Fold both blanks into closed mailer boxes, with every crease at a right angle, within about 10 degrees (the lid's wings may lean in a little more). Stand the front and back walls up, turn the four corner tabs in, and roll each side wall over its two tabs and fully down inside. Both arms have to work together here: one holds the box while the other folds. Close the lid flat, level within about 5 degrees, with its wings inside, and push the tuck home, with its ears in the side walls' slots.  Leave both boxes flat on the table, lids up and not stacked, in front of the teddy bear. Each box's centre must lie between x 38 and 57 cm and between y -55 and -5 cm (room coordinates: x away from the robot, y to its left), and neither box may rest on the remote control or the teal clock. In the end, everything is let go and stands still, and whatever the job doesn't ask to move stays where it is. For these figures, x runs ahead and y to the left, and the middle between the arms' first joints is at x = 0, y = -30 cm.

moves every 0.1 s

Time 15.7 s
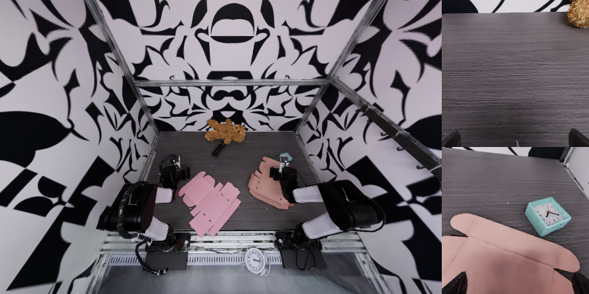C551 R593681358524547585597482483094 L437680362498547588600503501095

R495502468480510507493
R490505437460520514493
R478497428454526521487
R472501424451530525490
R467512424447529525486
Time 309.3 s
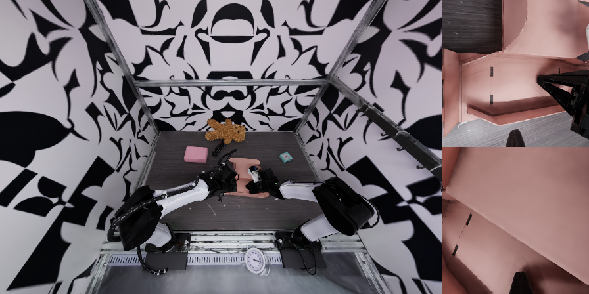C551 R538694333448579532584541536000 L514673329541585533591460492000

R504506493496500498500 L481522514483512513500
R504506494496500498500 L491519495487510508500
R504506493496500498500 L496519480489509505500
R504506493496500498500 L501517478491507504500
R504506493496500498500 L502515483492505503500
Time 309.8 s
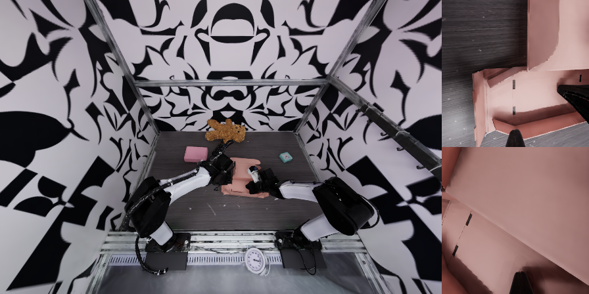C551 R538694333448579532584541536000 L509675334535590524594466490000

R504506493496500498500 L502514485493504502500
R504506494496500498500 L502512488494503502500
R504506494496500498500 L501508492496501501500
R504505494496500498500 L501505495
R504506493496500498500 L500502498
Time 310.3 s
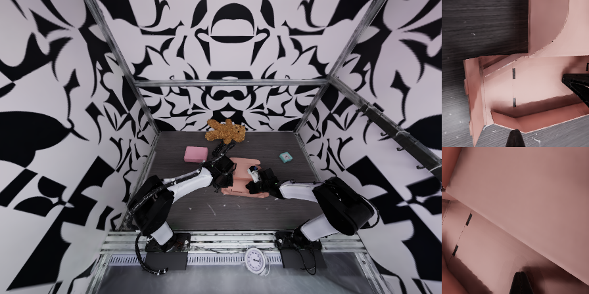C551 R538694333448579532584541536000 L510678330534592518594467488000

R504506493496500498500
R504506493496500498500
R504506494496500498500
R504506493496500498500
R504506493496500498500
R504506493496500498500
R504506494496500498500
R504506493496500498500
R504506493496500498500
R504506493496500498500
R504506494496500498500 L495520510500501512500
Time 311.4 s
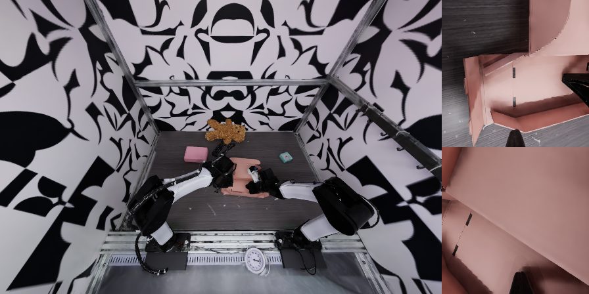C551 R538694333448579532584541536000 L510678330534592518594468489000

R504506493496500498500 L492537521500502524500
R504506493496500498500 L492541521501503522500
R504506493496500498500 L491532516503503514500
R504506494496500498500 L481512509504503506500
R504506494496500498500 L475502508504503503500
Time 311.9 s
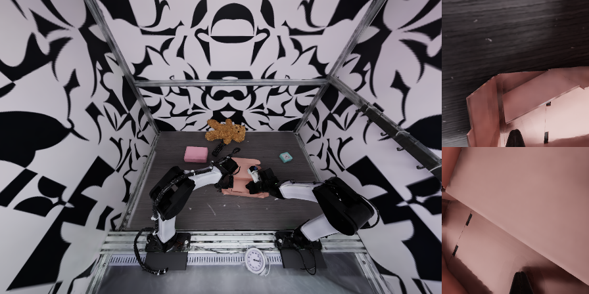C551 R538694333448579532584541536000 L507693333516598514598485487000

R504506493496500498500 L472499506502501502500
R504506493496500498500 L471494507501499500500
R504506493496500498500 L475478487501496497500
R504506494496500498500 L479465465499494493500
R504506494496500498500 L505464451501496490500
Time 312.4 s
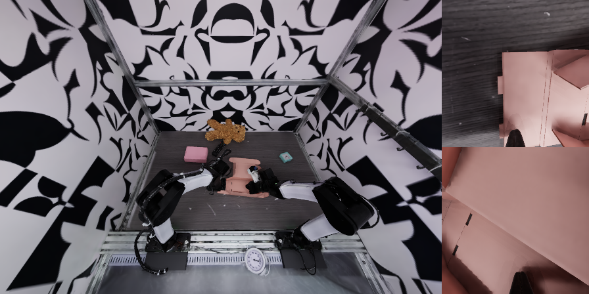C551 R538694333448579532584541536000 L497693330516598514598485490000

R504506493496500498500 L529469449503498488500
R504506493496500498500 L542493463502501491500
R504506493496500498500 L540511479500502494500
R504506493496500498500 L520515504500500497500
R504506494496500498500 L502515517500500499500
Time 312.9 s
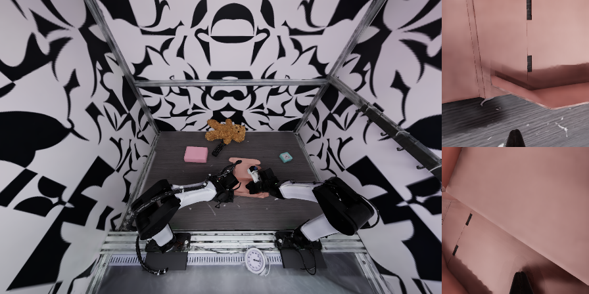C551 R538694333448579532584541536000 L509691315525596513596477486000

R504506494496500498500 L498505526
R504506494496500498500 L499498531501500498500
R504506493496500498500 L508496530501500498500
R504506493496500498500 L516492529
R504506493496500498500 L519492522
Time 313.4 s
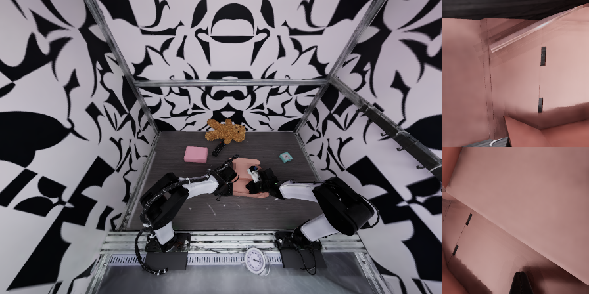C551 R538694333448579532584541536000 L509693324525596514597477489000

R504506493496500498500 L518493517501500499500
R504506493496500498500 L515494512
R504506493496500498500 L513494508
R504506493496500498500 L506495503499500501500
R504506493496500498500 L501496499498501502500
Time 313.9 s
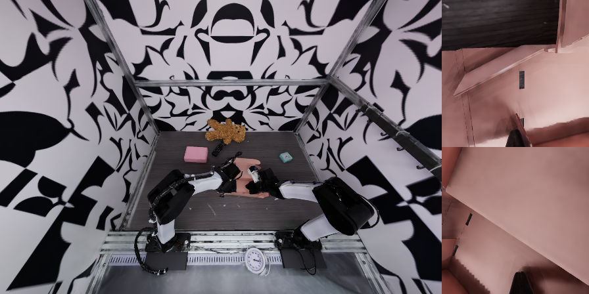C551 R538694333448579532584541536000 L513693328525596514596476488000

R504506494496500498500 L499476500499501501500
R504506494496500498500 L499455503501501499500
R504506493496500498500 L501456505502500497500
R504506493496500498500 L502462505503500496500
R504506493496500498500 L501475502502501498500
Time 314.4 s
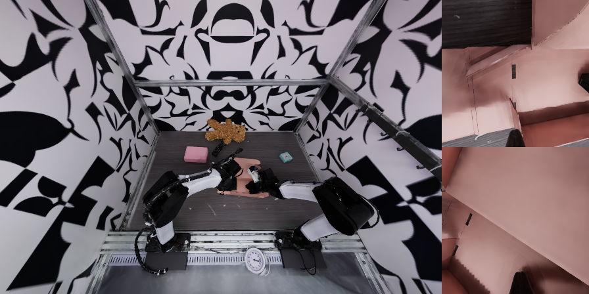C551 R538694333448579532584541536000 L513685328525596514597476489000

R504506494496500498500 L500485501
R504506493496500498500 L501486502
R504506493496500498500 L502485504
R504506493496500498500 L503486504502501498500
R504506494496500498500 L502489503
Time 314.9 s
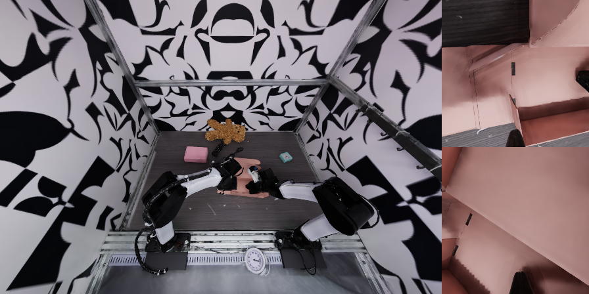C551 R538694333448579532584541536000 L513683328525596514597477488000

R504506494496500498500 L501492501
R504506494496500498500 L501496500
R504506493496500498500 L500499500
R504506493496500498500
R504506493496500498500
R504506494496500498500 L498502509494503501500
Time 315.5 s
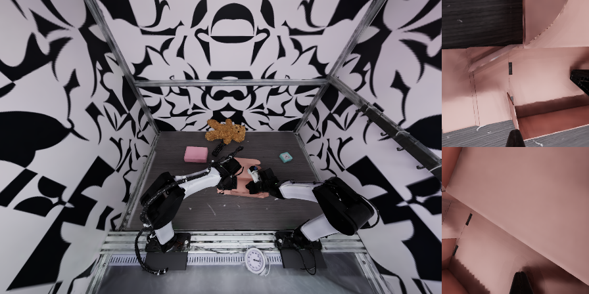C551 R538694333448579532584541536000 L513681328526596514596476487000

R504506493496500498500 L495503518487506503500
R504506493496500498500 L494505531484506504500
R504506493496500498500 L490514534481506506500
R504506493496500498500 L489519532481505506500
R504506494496500498500 L493517533482505505500
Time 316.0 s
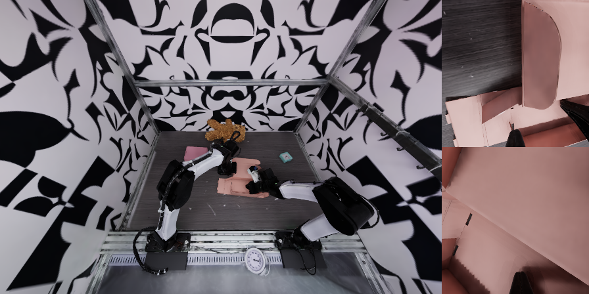C551 R538694333448579532584541536000 L514678347526597502596475487000

R504506494496500498500 L501518526488503503500
R504506493496500498500 L507521517493501502500
R504506493496500498500 L504530501494501502500
R504506493496500498500 L503536496495501501500
R504506494496500498500 L501539494496501501500
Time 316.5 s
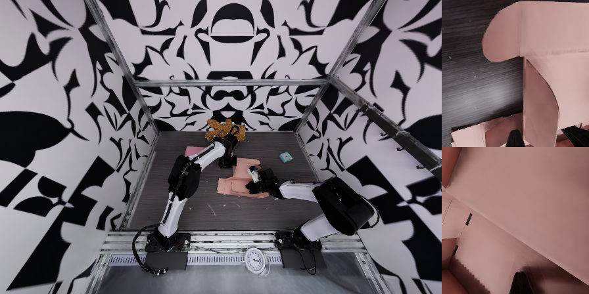C551 R538694333448579532584541536000 L516680356527596500596474487000

R504506493496500498500 L499541493496501501500
R504506493496500498500 L493540488495500502500
R504506493496500498500 L490535484496500502500
R504506494496500498500 L488529477496499502500
R504506494496500498500 L490518472497499501500
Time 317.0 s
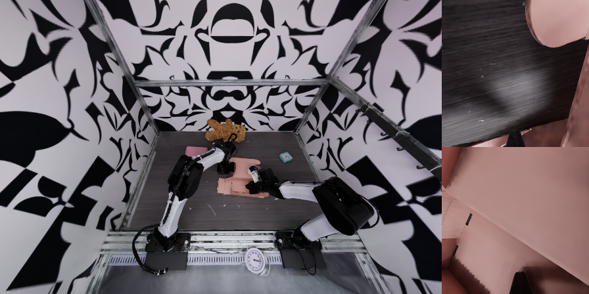C551 R538694333448579532584541536000 L512692350523597495596476488000

R504506493496500498500 L498504474
R504506493496500498500 L506496475501499498500
R504506493496500498500 L511497479
R504506493496500498500 L510502480499499500500
R504506493496500498500 L510505487499499500500
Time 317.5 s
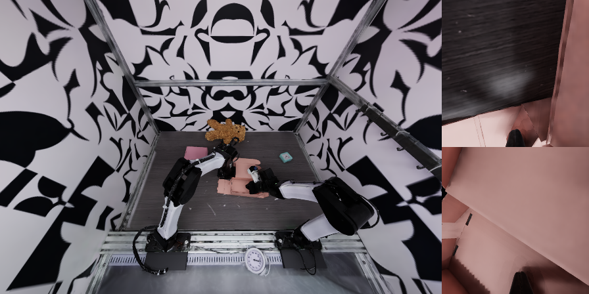C551 R538694333448579532584541536000 L514690343525597496596474486000

R504506493496500498500 L510506492500498499500
R504506494496500498500 L493484485505496492520
R504506494496500498500 L476462475509494487520
R504506493496500498500 L476463477508495488515
R504506493496500498500 L493470494507496490500
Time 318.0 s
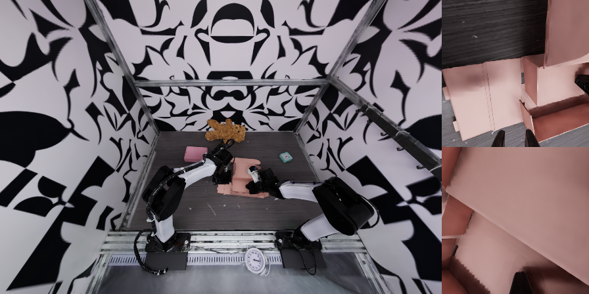C551 R538694333448579532584541536000 L509679334534594504593467486019

R504506493496500498500 L504493508504497494500
R504506494496500498500 L501515502498498499500
R504506494496500498500 L499518499496498501500
R504506493496500498500 L498518498496498501500
R504506493496500498500 L497517497496498501500
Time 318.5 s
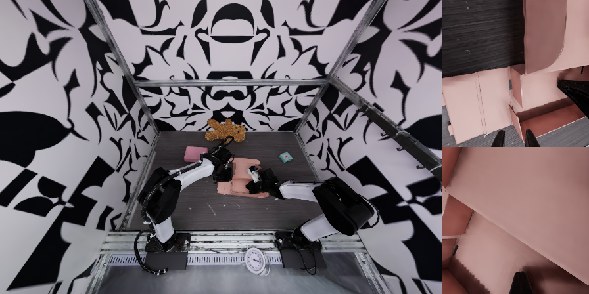C551 R538694333448579532584541536000 L511677336538592508592463486019

R504506493496500498500 L497511497497499501500
R504506494496500498500 L499504499
R504506493496500498500
R504506493496500498500
R504506493496500498500
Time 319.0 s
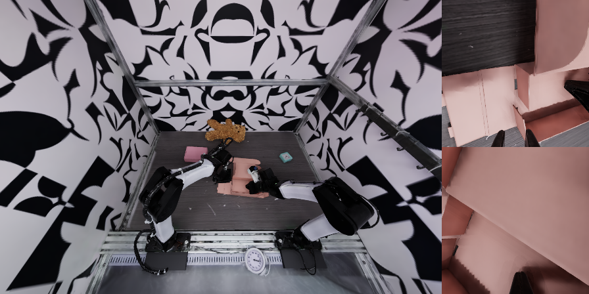C551 R538694333448579532584541536000 L510680336537593506592464488019

R504506494496500498500
R504506494496500498500 L498490501500503485520
R504506493496500498500 L495481501500505470520
R504506493496500498500 L483476502502505463531
R504506493496500498500 L480465506506504461521
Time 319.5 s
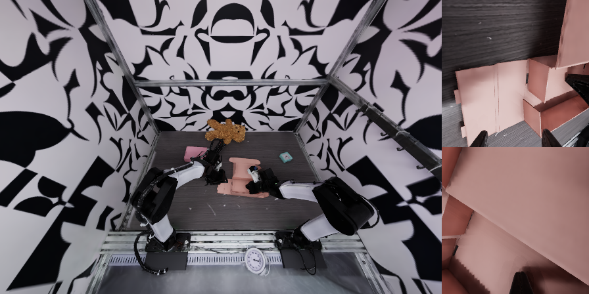C551 R538694333448579532584541536000 L502682335555584501583445495053

R504506493496500498500 L485480509508504467511
R504506494496500498500 L487503509507505475500
R504506494496500498500 L494515504504505486500
R504506494496500498500 L500518501502504493500
R504505493496500498500 L506512500503504496500
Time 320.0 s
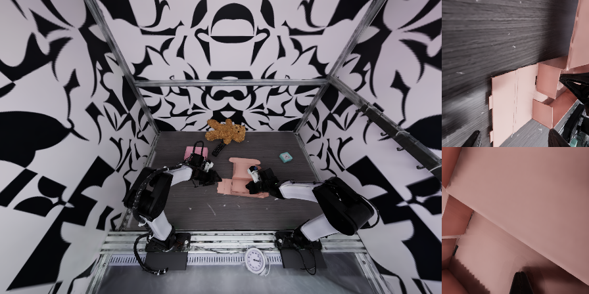C551 R538694333448579532584541536000 L495686337571570503571429497059

R504506493496500498500 L507509501505503496500
R504506493496500498500 L507510500504503497500
R504506493496500498500 L506512499502502498500
R504506493496500498500 L511507498501502497500
R504506493496500498500 L516503497500501497500
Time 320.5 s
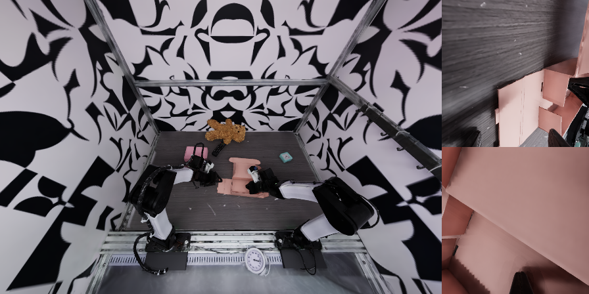C551 R538694333448579532584541536000 L497689339573568505568427495059

R504506494496500498500 L519502494
R504506493496500498500 L522501492499502498500
R504506494496500498500 L522501493499502496500
R504506493496500498500 L521500495499502495500
R504506493496500498500 L519501494499502494500
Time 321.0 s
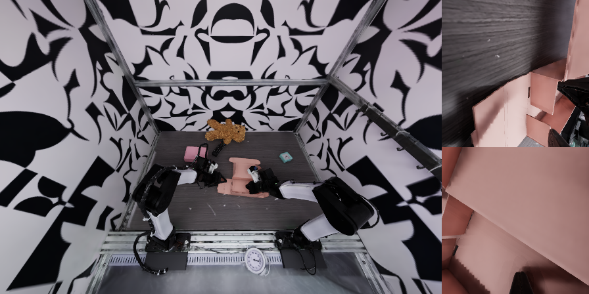C551 R538694333448579532584541536000 L503689338576565504565424494059

R504506493496500498500 L519502491498503495500
R504506494496500498500 L514502491498503496500
R504506494496500498500 L510503491498502498500
R504506493496500498500 L506503492
R504506493496500498500 L505503492
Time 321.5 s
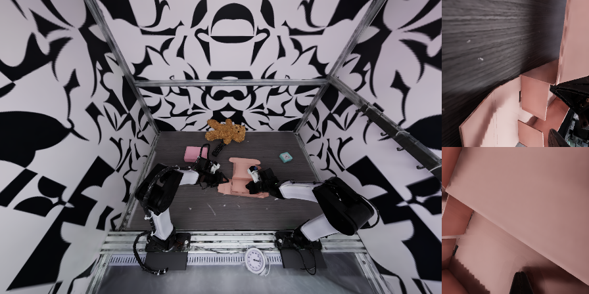C551 R538694333448579532584541536000 L507689338578562504562422495059

R504506493496500498500 L504503492
R504506494496500498500 L504504492
R504506493496500498500 L503503493
R504506493496500498500 L502503494
R504506493496500498500 L500503496
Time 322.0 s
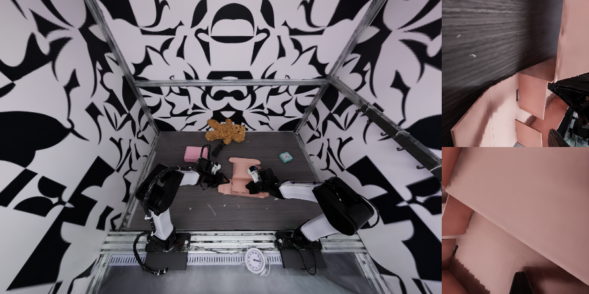C551 R538694333448579532584541536000 L508689337579562503562422494059

R504506494496500498500 L500503496
R504506494496500498500 L500503497
R504506493496500498500 L499503497
R504506493496500498500 L505505496498500502500
R504506493496500498500 L510506496497498503500
R504506493496500498500 L508504495497497508500
R504506493496500498500 L503502496498496513500
R504506493496500498500 L500499499500495520500
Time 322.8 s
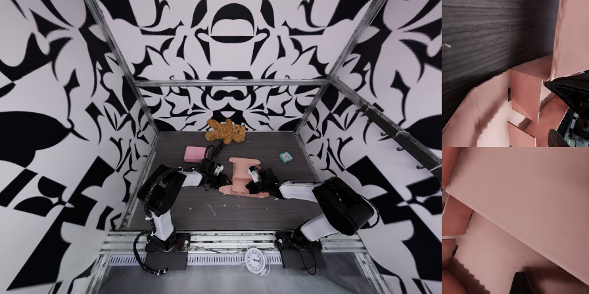C551 R538694333448579532584541536000 L512689334576565501565424494059

R504506494496500498500 L500495499501494525500
R504506493496500498500 L504490498503494527500
R504506494496500498500 L505485500505495526500
R504506494496500498500 L508480504507495523500
R504506494496500498500 L511475509508496520500
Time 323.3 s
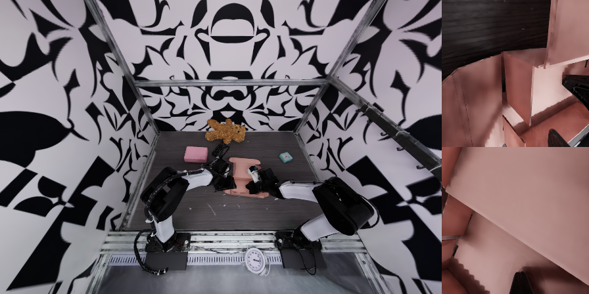C551 R538694333448579532584541536000 L516690329555584501584446493059

R504506493496500498500 L512465514509496512500
R504506493496500498500 L510459515507497505500
R504506493496500498500 L507459517508495500495
R504506493496500498500 L508456519510494495495
R504506493496500498500 L515461518512493493485
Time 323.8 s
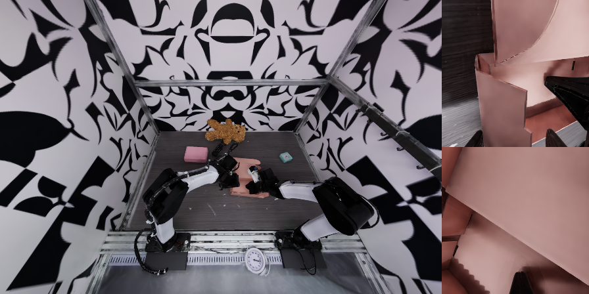C551 R538694333448579532584541536000 L520683330545589505589455492055

R504505493496500498500 L523463519514493491487
R504506493496500498500 L525472519516494492479
R504506494496500498500 L527479520517494492485
R504506494496500498500 L526488519518496493478
R504506493496500498500 L525499517518497495481
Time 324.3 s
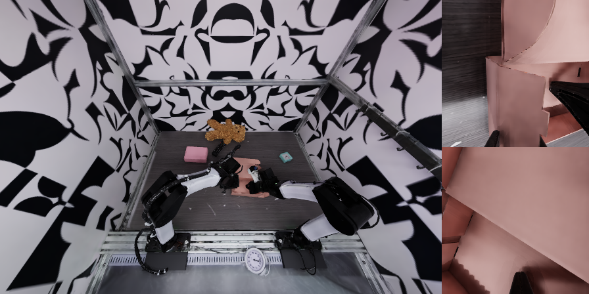C551 R538694333448579532584541535000 L519683330538591516593463493022

R504506493496500498500 L522508515515499497480
R503506492496500498500 L518511513512500500493
R503506492496500498500 L520508511509501498500
R503506492496500498500 L522502510507502496500
R503506492496500498500 L522499509507502495500
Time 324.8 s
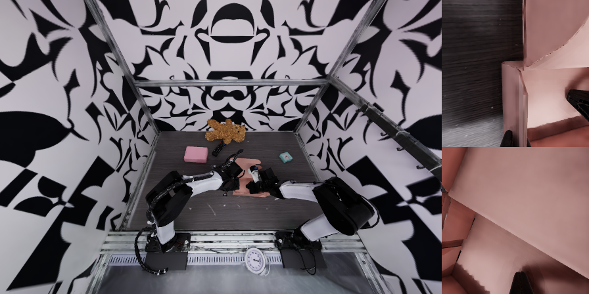C551 R539694333448579533584541535000 L518688331531592522595470492007

R503506492496500498500 L521499509506502495500
R503506492496500498500 L521498509505502494500
R503506492496500498500 L521497509504502493500
R503506492496499498500 L521497508504502493500
R503506492496499498500 L521497508504502493500
R503506492496500498500 L521497509504502493500
R503506492496500498500 L520497508504502493500
R503506492496500498500 L514495505500501492519
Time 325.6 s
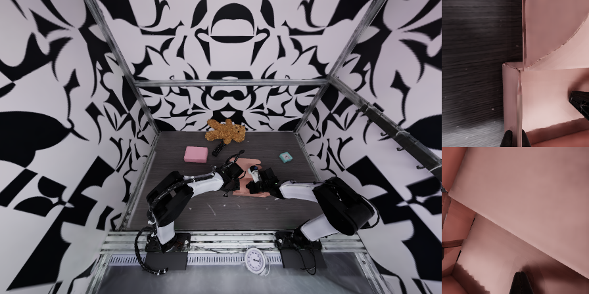C551 R539694333448579533584541535000 L519689331530592523595471492011

R503506492496500498500 L507493503497500491519
R503506492496499498500 L506481501494501490530
R503506492496499498500 L504467503494501489520
R503506492496499498500 L504453509495501487521
R503506492496500498500 L505440515498500485511
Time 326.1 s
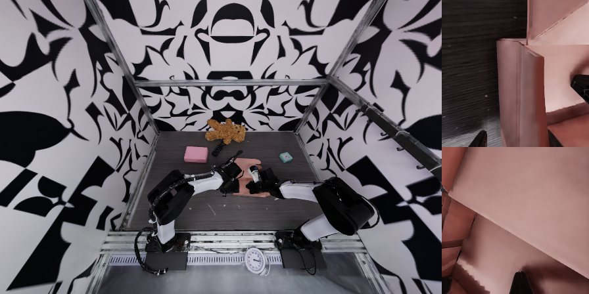C551 R539694333448579533584541535000 L519689327536593510593465494052

R503506492496500498500 L506435521503499484506
R503506492496499498500 L506438521507499485500
R503506492496499498500 L505453517507499489500
R503506492496500498500 L504464515506500492500
R503506492496500498500 L504469514506500493500
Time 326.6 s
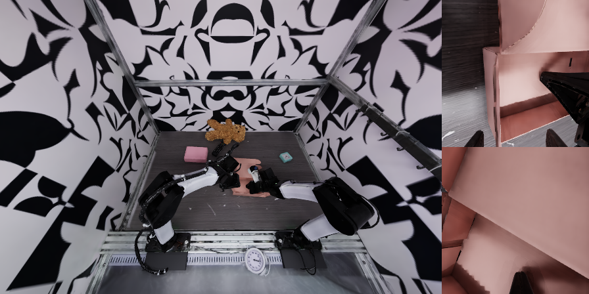C551 R539694333448579533584541535000 L520680329544589509590456495055

R503506492496499498500 L504470515506499493500
R503506492496499498500 L504470516507499493500
R503506492496500498500 L504470517507499494500
R503506492496500498500 L504472515507499494500
R503506492496500498500 L504479510505500496500
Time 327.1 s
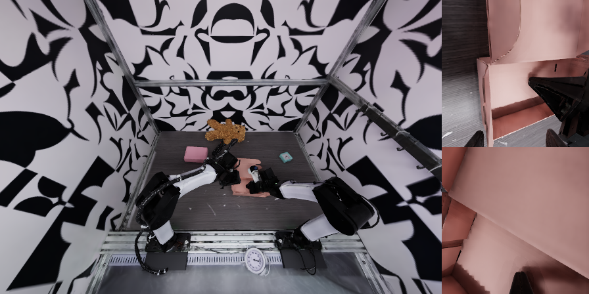C551 R539694333448579533584541535000 L521673332548587513588452494055

R503506492496499498500 L502491504503500498500
R503506492496499498500
R503506492496500498500 L500503500
R503506492496500498500 L500503500
R503506492496499498500 L500503500
R503506492496500498500 L500503500
R503506492496500498500 L500503500
R503506492496499498500 L500503500
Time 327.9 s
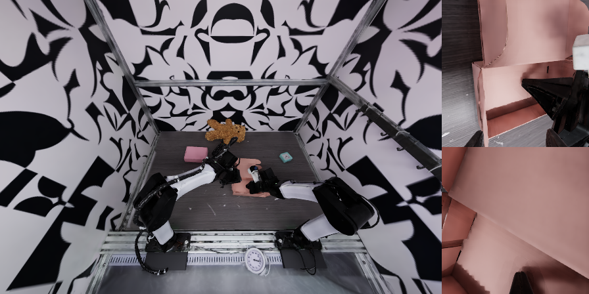C551 R539694333448579533584541535000 L521671333549586514587451492055

R503506492496499498500 L499503499
R503506492496500498500 L499503499
R503506492496500498500 L499504499
R503506492496500498500 L499504499
R503506492496499498500 L499504499
R503506492496500498500 L499504499
R503506492496500498500 L499503499
R503506492496500498500 L499503499
R503506492496500498500 L499503499
R503506492496500498500 L495504500
R503506492496500498500 L491505501
R503506492496499498500 L492509500
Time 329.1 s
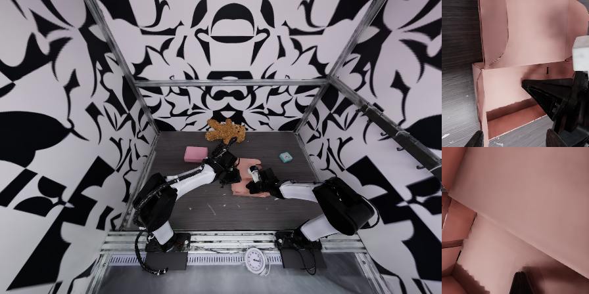C551 R539694333448579533584541535000 L521672333550585515587451493055

R503506492496499498500 L494513500499499501500
R503506492496499498500 L507509500
R503506492496500498500 L519505499500499500500
R503506492496499498500 L527501502502498498490
R503506492496499498500 L534499503504498496490
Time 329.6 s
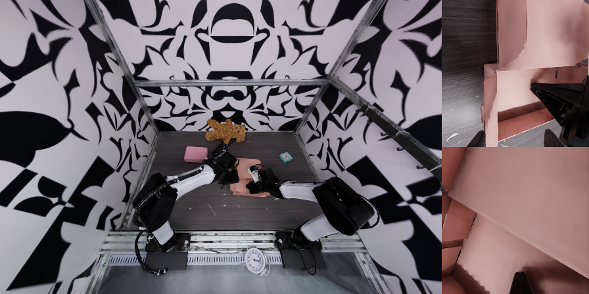C551 R539694333448579533584541535000 L520673334546587518588453496049

R503506492496500498500 L537505503506499495480
R502506492496499498500 L533514503507498497486
R503506492496499498500 L518524503507497503476
R502506492496499498500 L507526504508495507483
R503506492496500498500 L498528504507496510483
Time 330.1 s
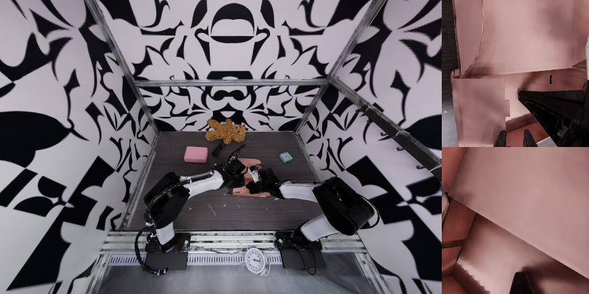C551 R539694333448579533584541535000 L528679332546586523588454492016

R503506492496500498500 L493529503505498512492
R503506492496499498500 L494523502503499510500
R503506492496500498500 L497517502502499508500
R503506492496499498500 L499509500501500505500
R503506492496499498500 L501505500501500504500
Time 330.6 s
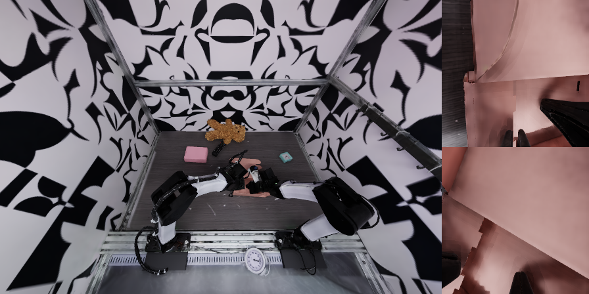C551 R539694333448579533584541535000 L527687332537589526593464493007

R503506492496500498500 L501502501
R502506492496499498500 L501502501
R503506492496499498500
R503506492496500498500
R503506492496500498500
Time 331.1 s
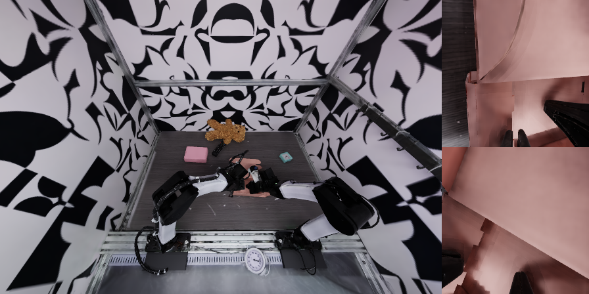C551 R539694333448579533584541535000 L526688332535590527594466493007

R503506492496499498500 L502498501
R503506492496499498500 L502496501
R503506492496500498500 L502497501
R502506492496499498500 L501498501
R503506492496499498500
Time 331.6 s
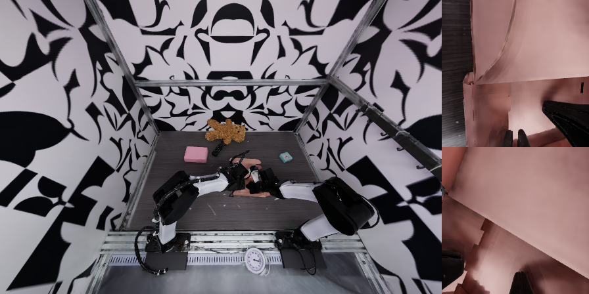C551 R539694333448579533584541535000 L527688332534590527594466493007

R503506492496500498500
R503506492496500498500
R503506492496499498500
R503506492496499498500 L492492497500500508500
R503506492496499498500 L484485495500500517500
R503506492496500498500 L484475497501500516521
R503506492496500498500 L485472499502500513521
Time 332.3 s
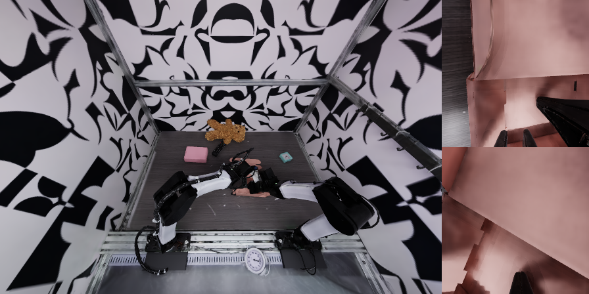C551 R539694333448579533584541535000 L527681333527592528596475491021

R503506492496500498500 L478483500501500511531
R503506492496499498500 L476490501502500508520
R503506492496499498500 L480497502502499505518
R503506492496499498500 L485501503503499503508
R502506492496499498500 L488509501503498504500
